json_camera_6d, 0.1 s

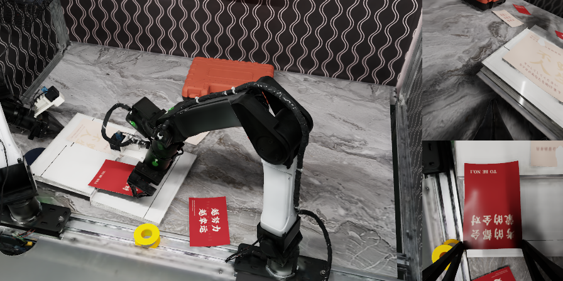R -156 95 1136, -38 56 73, 35 -65 68, 91. L -421 -25 1347, 81 33 49, 29 50 -82, 0. Camera 938, 0 -72 -70
{"right": {"position": [-0.156, 0.095, 1.136], "rotation": [-0.856, -0.515, -0.048, 0.350, -0.646, 0.679], "gripper": 0.091}, "left": {"position": [-0.421, -0.025, 1.347], "rotation": [0.511, -0.802, -0.310, 0.290, 0.500, -0.816], "gripper": 0.000}}

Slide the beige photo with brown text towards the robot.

{"right": {"position": [-0.155, 0.099, 1.139], "rotation": [-0.856, -0.515, -0.049, 0.349, -0.646, 0.679], "gripper": 0.088}, "left": {"position": [-0.411, -0.024, 1.348], "rotation": [0.499, -0.805, -0.320, 0.300, 0.507, -0.808], "gripper": 0.000}}
